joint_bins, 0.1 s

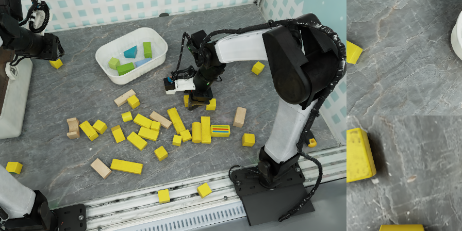R joints 19 104 59 -37 -19 -68, 299 -150 21, 2 34 -94, 100 -5 1, 63. L joints -6 103 88 -43 7 12, 455 237 168, 50 -18 -85, -33 -94 1, 40. Camera -117 -3 701, 47 -10 -88, -21 -98 0

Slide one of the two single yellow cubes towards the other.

128 128 128 128 128 128 160 128 128 128 128 128 128 106
